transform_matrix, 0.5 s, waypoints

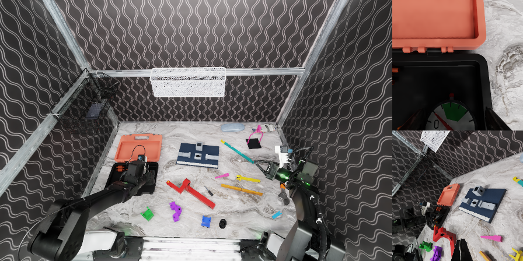R 300 -286 221, 62 77 -16, 45 -52 -72, 0. L 322 250 53, 66 1 -75, 2 -100 1, 68. Camera -82 -44 870, 66 4 -75, 3 -100 -3
right matrix: 0.638 0.453 0.623 0.300 -0.378 -0.521 0.766 -0.286 0.671 -0.724 -0.161 0.221; gripper: 0.000
left matrix: 0.748 0.024 0.663 0.322 0.027 -1.000 0.005 0.250 0.663 0.014 -0.749 0.053; gripper: 0.068

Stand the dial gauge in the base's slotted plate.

right matrix: 0.639 0.452 0.622 0.300 -0.378 -0.520 0.766 -0.286 0.670 -0.725 -0.161 0.220
left matrix: 0.773 0.025 0.634 0.313 0.022 -1.000 0.012 0.255 0.634 0.005 -0.773 0.040; gripper: 0.069
